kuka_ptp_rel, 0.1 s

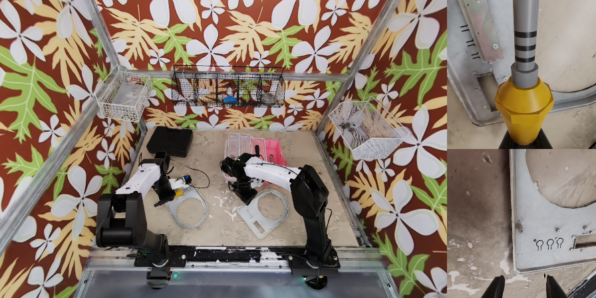R joints 48 117 92 -75 -2 101, 221 -41 73, -15 -11 -98, -79 -59 19, 35. L joints 1 84 54 -60 4 64, 229 300 79, -3 -7 -100, -90 -44 6, 19. Camera -127 65 865, 63 -1 -77, 0 -100 1

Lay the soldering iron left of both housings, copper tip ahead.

R: GRIP(34.0)
L: PTP_REL {A1 4.85, A2 0.14, A3 -0.63, A4 0.79, A5 -0.38, A6 -2.58}
L: GRIP(0.5)
